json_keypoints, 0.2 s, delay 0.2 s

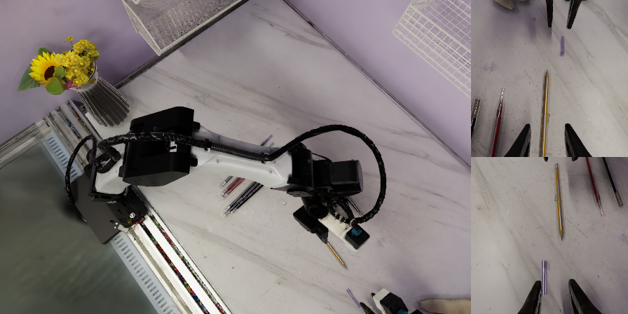R 296 -278 57, 7 70 -71, 100 -10 0, 28. L 325 -111 79, -7 -69 -72, -100 6 3, 30. Camera 139 -3 779, 19 23 -96, 77 -64 0
{"right": {"points": [286.9, -362.0, 142.6, 271.9, -275.5, 57.4, 319.6, -280.2, 57.6]}, "left": {"points": [333.0, -28.4, 165.7, 300.1, -109.2, 79.6, 349.9, -112.4, 78.1]}}

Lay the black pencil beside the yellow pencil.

{"right": {"points": [343.0, -339.3, 127.0, 325.6, -252.4, 42.6, 373.6, -256.8, 41.9]}, "left": {"points": [298.9, 4.6, 174.5, 295.0, -82.1, 87.9, 343.1, -69.0, 87.0]}}
